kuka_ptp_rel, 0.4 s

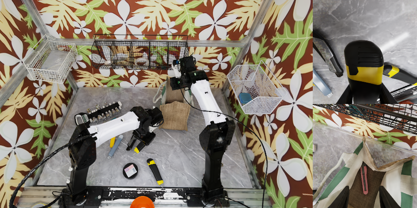R joints 13 118 127 -57 -5 -5, 517 -159 275, 62 24 -75, 34 -94 -2, 43. L joints -51 116 99 -73 0 -15, 248 5 105, 0 0 -100, -58 -81 0, 37. Camera -120 -56 886, 63 0 -78, 1 -100 0

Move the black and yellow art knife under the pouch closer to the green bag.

R: PTP_REL {A1 -0.74, A2 0.08, A3 2.20, A4 0.21, A5 -2.93, A6 -3.84}
R: GRIP(42.8)
L: PTP_REL {A1 -2.15, A2 6.30, A3 8.92, A4 -2.96, A5 0.09, A6 14.01}
L: GRIP(0.0)
